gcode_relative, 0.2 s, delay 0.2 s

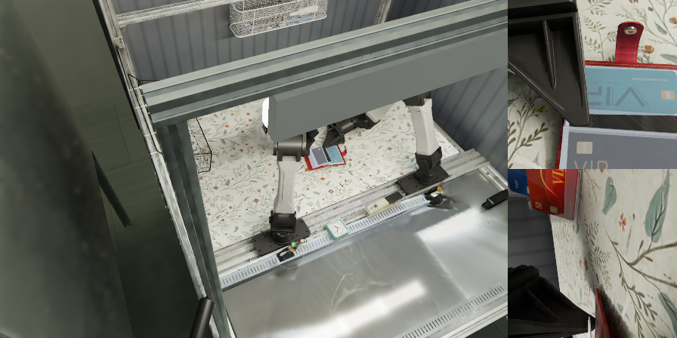R 283 -35 31, 4 95 -30, -9 -29 -95, 0. L 285 48 17, -13 -78 -61, -99 15 1, 0. Camera -483 624 1173, 55 -24 -80, -40 -91 0

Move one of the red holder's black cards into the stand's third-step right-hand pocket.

T1 G91 G1 X-0.5 Y-2.9 Z0.2 A0.1 B0.0 C0.1 S0.0
T2 G91 G1 X-0.4 Y-0.1 Z-0.1
